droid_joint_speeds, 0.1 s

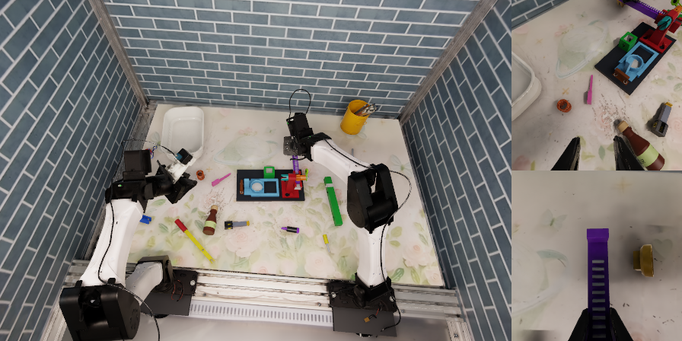R joints 28 125 96 -27 13 19, 504 -89 83, 59 5 -81, 8 -100 -1, 18. L joints 8 59 46 -42 34 39, 270 250 183, 55 -49 -68, -67 -74 0, 33. Camera -107 35 911, 51 2 -86, 7 -100 2

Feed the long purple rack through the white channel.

[0.03, -0.12, -0.21, 0.13, 0.01, -0.03, 0.96, 0.00, 0.00, 0.00, 0.00, 0.00, 0.00, 0.64]
